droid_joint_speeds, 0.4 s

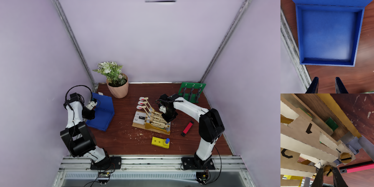R joints 33 106 82 -72 2 1, 270 -141 85, -7 -8 -99, 50 -86 3, 14. L joints 30 90 76 -68 8 46, 276 437 142, 19 -6 -98, -29 -96 0, 24. Camera -123 67 884, 64 1 -77, 0 -100 -1

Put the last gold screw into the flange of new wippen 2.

[0.00, 0.00, 0.00, 0.00, 0.00, -0.01, 0.87, 0.00, 0.00, 0.00, 0.00, 0.00, 0.00, 0.72]
